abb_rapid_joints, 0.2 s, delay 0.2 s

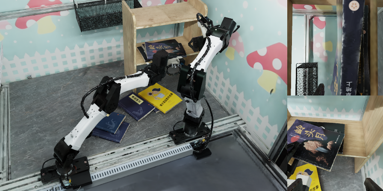R joints -55 64 83 -65 -50 -39, 248 -430 366, 88 8 -46, 9 -100 -1, 79. L joints -68 146 132 11 -39 87, 359 -302 261, 88 -48 -5, -5 1 -100, 28. Camera -726 236 1018, 70 -28 -66, -36 -93 1
T_ROB_R: MoveAbsJ [-54.7,64.5,82.6,-64.7,-50.1,-38.8], vmax, fine, tool0;
T_ROB_R: g_MoveTo 79.3;
T_ROB_L: MoveAbsJ [-68.3,146.3,132.5,11.0,-38.9,87.0], vmax, fine, tool0;
T_ROB_L: g_MoveTo 28.3;

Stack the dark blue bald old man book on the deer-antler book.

T_ROB_R: g_MoveTo 80.0;
T_ROB_L: MoveAbsJ [-68.7,144.5,128.4,12.6,-39.1,86.9], vmax, fine, tool0;
T_ROB_L: g_MoveTo 56.4;
